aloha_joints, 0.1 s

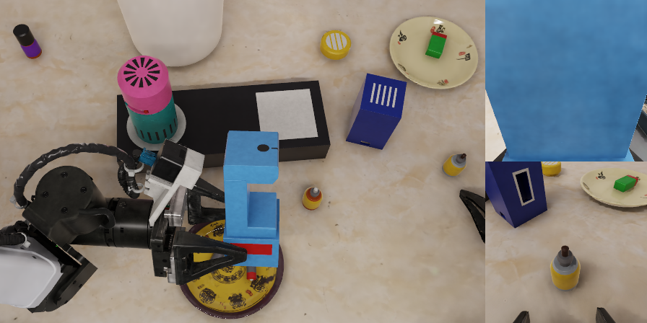R joints -44 100 21 18 -62 -56, 281 -373 34, 79 46 -40, 50 -87 -2, 48. L joints -37 97 20 78 57 -27, 176 -6 175, -7 -100 1, -90 7 43, 64. Camera 3 -2 745, 41 -2 -91, -1 -100 2
[-0.653, 1.690, 0.343, 1.368, 0.988, -0.474, 0.68, -0.772, 1.746, 0.372, 0.319, -1.075, -0.982, 0.52]

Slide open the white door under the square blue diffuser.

[-0.706, 1.701, 0.400, 1.356, 0.820, -0.708, 0.25, -0.782, 1.594, 0.349, 0.192, -1.100, -0.868, 0.42]
